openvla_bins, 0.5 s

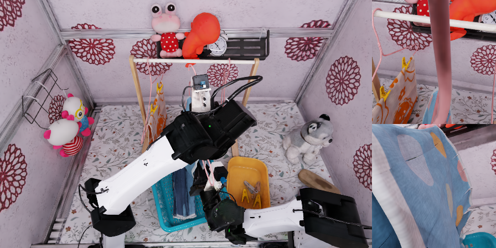R 46 131 704, -24 -82 52, 92 -2 39, 16. L 25 -57 598, -18 -58 80, 98 -16 11, 5. Camera 886, -1 -64 -77

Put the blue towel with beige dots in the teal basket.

129 128 128 128 129 130 0 128 128 128 128 128 128 0
